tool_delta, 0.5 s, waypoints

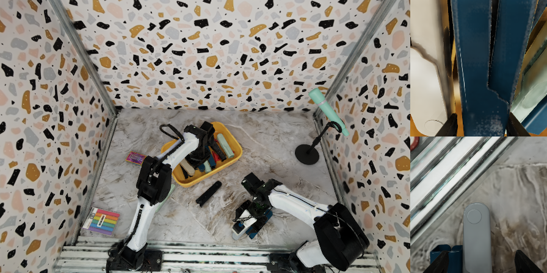R 149 930 214, -37 87 -33, -67 -1 75, 63. L -36 924 484, 0 100 -1, 74 0 67, 43. Camera 986, 0 82 57, 100 1 0

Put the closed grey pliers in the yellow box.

R500498500501500500501 L514447399495507526507
